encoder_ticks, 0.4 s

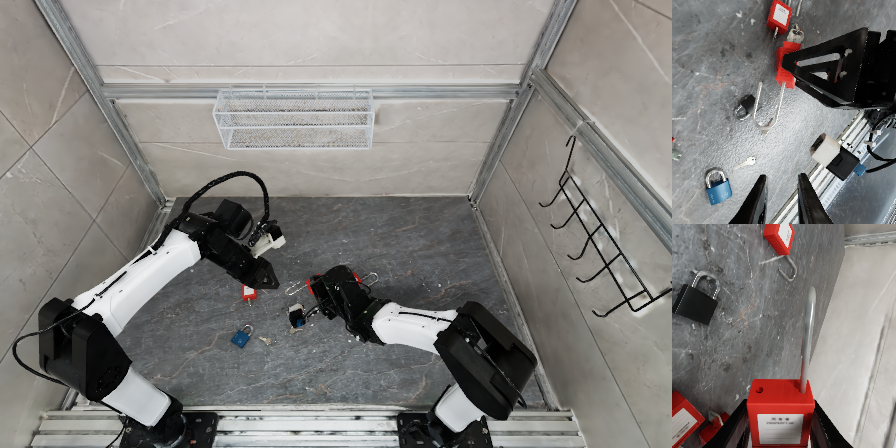R joints 45 89 41 15 6 -86, 314 -13 118, 66 51 -55, 44 33 84, 38. L joints -24 92 83 -66 29 7, 275 91 198, -1 -53 -85, -57 -69 44, 24. Camera -120 -65 880, 65 0 -76, 0 -100 0
2563,3065,2510,2224,2122,1074,38,1773,3099,2990,1294,2384,2132,24

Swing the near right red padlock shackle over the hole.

2533,3067,2529,2298,1999,905,0,1773,3099,2990,1294,2384,2132,23
